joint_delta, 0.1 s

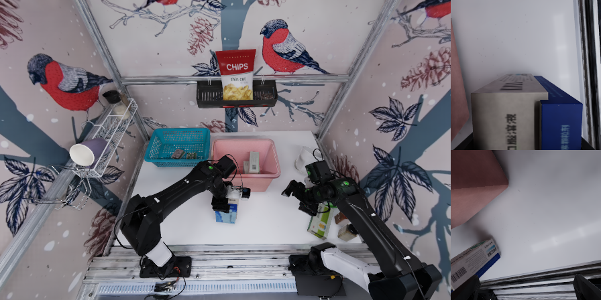R joints 14 61 60 -69 -13 50, 201 -214 184, 26 32 -91, -51 -76 -41, 86. L joints -41 92 77 -64 16 54, 210 50 149, -6 -32 -95, -99 13 2, 68. Camera -122 61 886, 65 0 -76, -1 -100 0

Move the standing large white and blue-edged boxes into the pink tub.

R500500500500500500501 L500461548481519460489
